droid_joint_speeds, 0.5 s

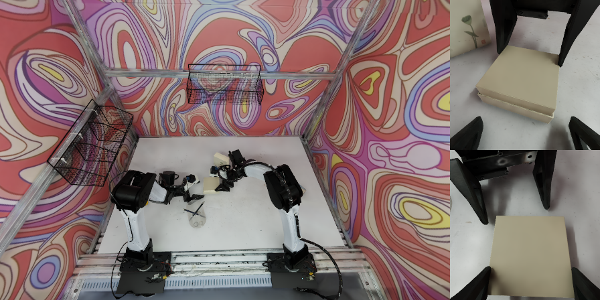R joints 29 124 82 -23 -42 -54, 364 20 40, -4 74 -68, 100 5 0, 82. L joints -10 114 36 36 55 35, 338 112 19, 30 -87 -39, -94 -33 2, 91. Camera -142 -6 911, 65 -1 -76, 0 -100 2

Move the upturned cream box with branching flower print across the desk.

[0.00, 0.00, 0.00, 0.00, 0.00, 0.00, 0.15, 0.00, 0.09, 0.22, -0.16, 0.02, 0.05, 0.00]
